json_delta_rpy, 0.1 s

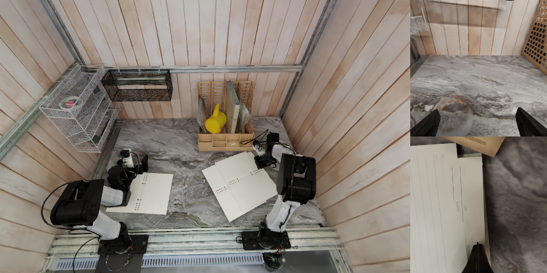R 364 -356 22, 27 9 -96, 30 -95 0, 0. L 378 295 109, 98 -11 -18, -10 -99 7, 93. Camera -133 -50 879, 64 -1 -77, -3 -100 -1

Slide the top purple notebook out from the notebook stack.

{"right": {"position": {"x": 0.2, "y": 0.2, "z": -3.3}}}
